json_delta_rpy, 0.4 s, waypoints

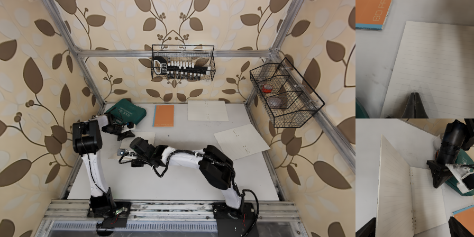R 251 199 133, 46 63 -63, 85 -11 51, 91. L 427 269 16, 12 -72 -69, -99 -12 -5, 0. Camera -142 -38 884, 64 1 -77, 1 -100 -1

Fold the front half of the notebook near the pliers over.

{"right": {"position": {"x": -20.3, "y": -7.7, "z": -32.6}, "rotation": {"roll": -5.7, "pitch": -8.7, "yaw": 2.2}, "grip": 0.55}, "left": {"position": {"x": -9.4, "y": 3.6, "z": -10.6}, "rotation": {"roll": 2.0, "pitch": 3.0, "yaw": 0.1}}}
